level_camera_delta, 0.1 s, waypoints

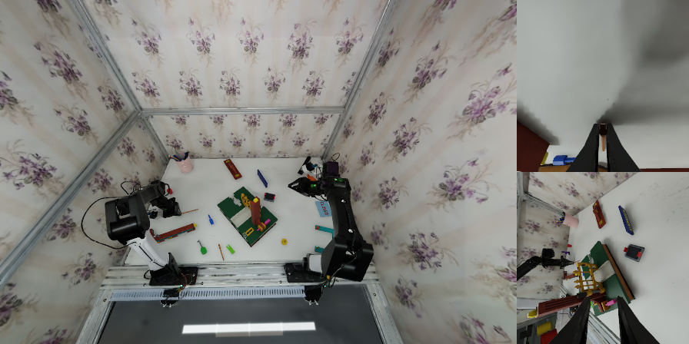R 163 638 448, -69 59 43, 69 71 13, 30. L -452 867 426, 22 97 6, -31 1 95, 7. Camera 883, 0 76 65, 100 0 0

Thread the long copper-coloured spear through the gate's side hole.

R499500500501499500501 L498466500500500502493
